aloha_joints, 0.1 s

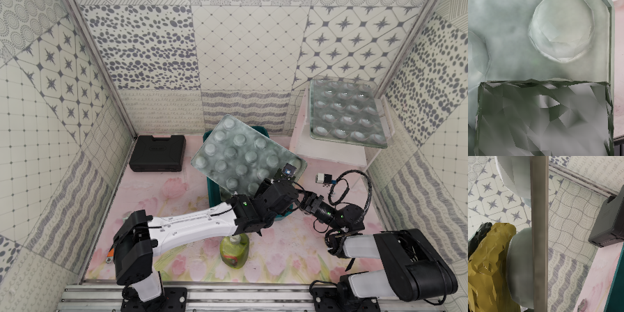R joints 9 81 11 84 -47 76, 280 -138 216, 56 82 15, 40 -11 -91, 4. L joints -67 96 80 -18 -36 -12, 276 -92 251, 78 -39 -48, -51 -85 -13, 51. Camera -119 55 884, 64 0 -77, 0 -100 0
[-1.176, 1.678, 1.390, -0.317, -0.621, -0.213, 0.55, 0.157, 1.418, 0.188, 1.465, -0.821, 1.329, 0.04]

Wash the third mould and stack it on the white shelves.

[-1.124, 1.809, 1.566, -0.392, -0.571, -0.165, 0.50, 0.154, 1.426, 0.191, 1.468, -0.841, 1.333, 0.00]
